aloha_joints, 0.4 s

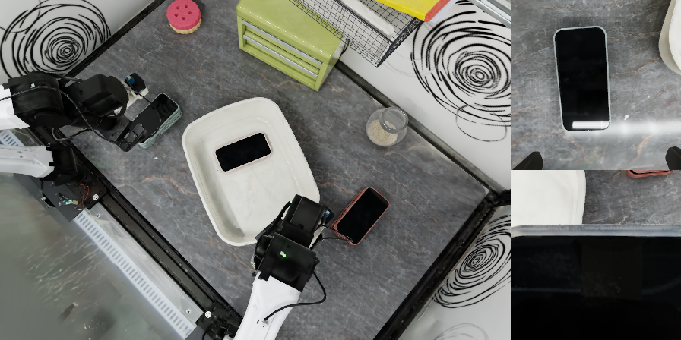R joints 17 79 69 -74 4 21, 243 -243 156, 14 -3 -99, -9 -100 2, 76. L joints -27 60 53 -66 -9 -27, 201 231 148, 33 0 -94, 1 -100 0, 93. Camera 187 -200 902, 18 17 -97, 68 -73 0
[-0.466, 1.052, 0.932, -1.152, -0.152, -0.463, 0.99, 0.292, 1.376, 1.212, -1.284, 0.076, 0.373, 0.80]

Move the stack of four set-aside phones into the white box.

[-0.466, 1.052, 0.932, -1.152, -0.152, -0.463, 1.00, 0.512, 1.563, 1.452, -1.302, 0.164, 0.767, 0.66]
